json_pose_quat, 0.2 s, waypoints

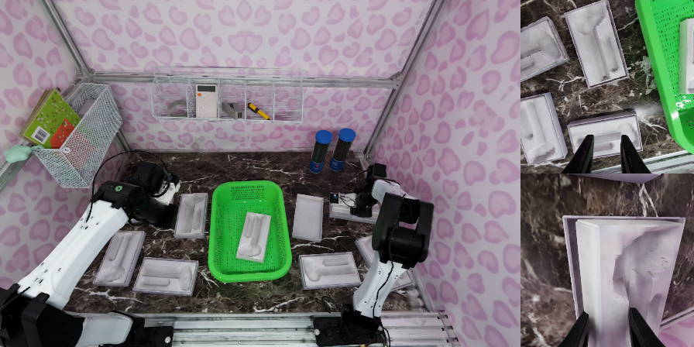R 393 -425 47, 29 1 -96, 94 -21 28, 34. L 284 214 207, 31 -10 -95, -30 -95 0, 26. Camera -109 -32 876, 64 -4 -77, -5 -100 1
{"right": {"position": [0.393, -0.425, 0.047], "rotation": [0.088, 0.769, 0.623, 0.115], "gripper": 0.034}, "left": {"position": [0.284, 0.214, 0.207], "rotation": [0.024, 0.975, -0.150, 0.164], "gripper": 0.026}}

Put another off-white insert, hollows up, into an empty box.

{"right": {"position": [0.391, -0.427, 0.036], "rotation": [0.073, 0.767, 0.627, 0.117], "gripper": 0.000}, "left": {"rotation": [0.024, 0.975, -0.150, 0.163], "gripper": 0.027}}
